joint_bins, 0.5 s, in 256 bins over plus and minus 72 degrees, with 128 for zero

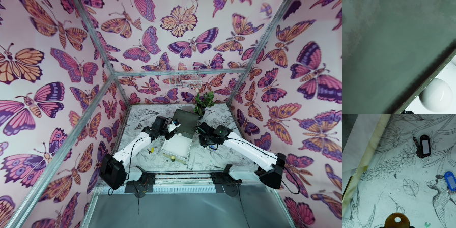R joints 47 73 70 -73 14 41, 201 -151 180, 32 1 -95, 7 -100 1, 21. L joints -32 76 59 -30 25 25, 269 52 191, 30 -69 -66, -92 -40 1, 0. Camera -113 69 877, 63 1 -77, -1 -100 -3

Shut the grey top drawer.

141 132 132 131 127 113 44 129 108 121 112 125 127 49
